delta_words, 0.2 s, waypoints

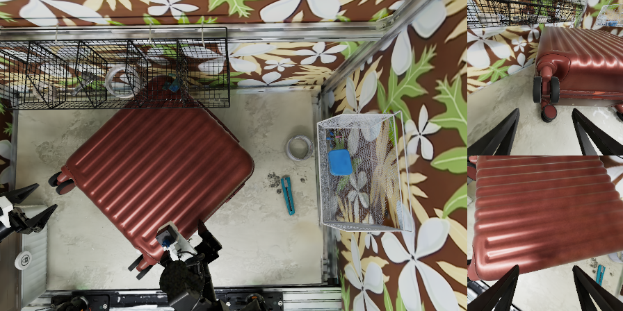R -118 648 -147, -31 77 55, 84 -5 54, 77. L -538 723 -65, 66 36 65, 71 -5 -70, 76. Camera 933, 0 100 7, 100 0 0

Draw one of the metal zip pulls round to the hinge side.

R left 20 down 1 near 6 tipnear 4 ccw 1 tipright 1 close 1 L right 1 up 2 tipaway 0 open 1
